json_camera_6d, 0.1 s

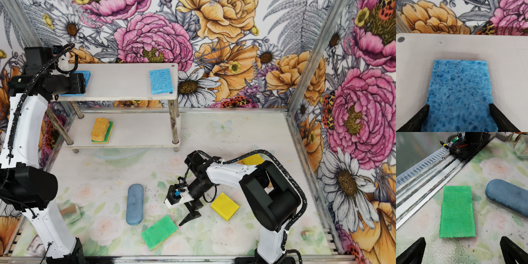R -82 278 809, -68 71 15, -59 -66 47, 93. L -434 -172 813, -7 -24 97, 100 -3 7, 67. Camera 880, 1 -64 -77
{"right": {"position": [-0.082, 0.278, 0.809], "rotation": [-0.434, -0.235, -0.870, -0.587, -0.659, 0.471], "gripper": 0.093}, "left": {"position": [-0.434, -0.172, 0.813], "rotation": [-0.016, -0.971, -0.240, 0.997, -0.033, 0.067], "gripper": 0.067}}

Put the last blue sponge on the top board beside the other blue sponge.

{"right": {"position": [-0.086, 0.285, 0.803], "rotation": [-0.420, -0.284, -0.862, -0.603, -0.623, 0.499], "gripper": 0.094}, "left": {"position": [-0.429, -0.187, 0.806], "rotation": [0.002, -0.949, -0.315, 1.000, -0.008, 0.030], "gripper": 0.054}}
